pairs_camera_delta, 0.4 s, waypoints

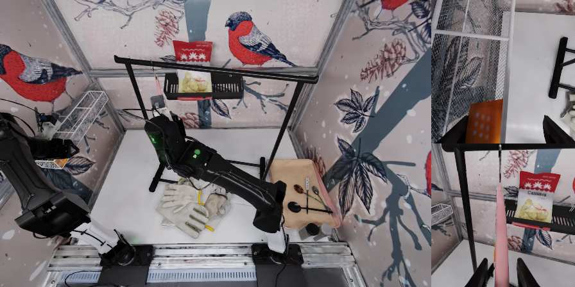R -163 -91 587, -25 -68 69, 97 -23 13, 33. L -563 29 665, -5 14 99, 100 -6 6, 78. Camera 873, -1 -65 -76

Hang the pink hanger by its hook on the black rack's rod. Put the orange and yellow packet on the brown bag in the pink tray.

R: position x=+14 y=+40 z=-46 rotation rx=+0.7 ry=-1.4 rz=+0.4 grip=+1 | L: position x=+15 y=-13 z=-3 rotation rx=+4.0 ry=+3.0 rz=+2.3 grip=-1
